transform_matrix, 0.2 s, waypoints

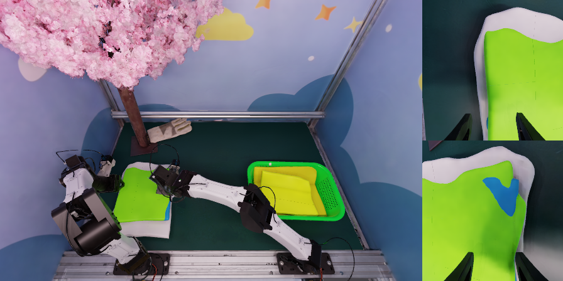R 278 242 71, 39 39 -83, 1 -90 -43, 51. L 280 456 91, 39 -17 -91, 0 -98 18, 52. Camera -120 54 879, 64 -1 -77, 0 -100 1
right matrix: 0.919 0.005 0.393 0.278 -0.163 -0.905 0.394 0.242 0.358 -0.426 -0.831 0.071; gripper: 0.051
left matrix: 0.921 -0.002 0.390 0.280 0.070 -0.983 -0.170 0.456 0.384 0.184 -0.905 0.091; gripper: 0.052

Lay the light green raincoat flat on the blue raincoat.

right matrix: 0.911 0.015 0.412 0.280 -0.185 -0.878 0.441 0.226 0.369 -0.478 -0.797 0.127; gripper: 0.052
left matrix: 0.926 0.001 0.377 0.277 0.074 -0.981 -0.181 0.452 0.369 0.196 -0.908 0.140
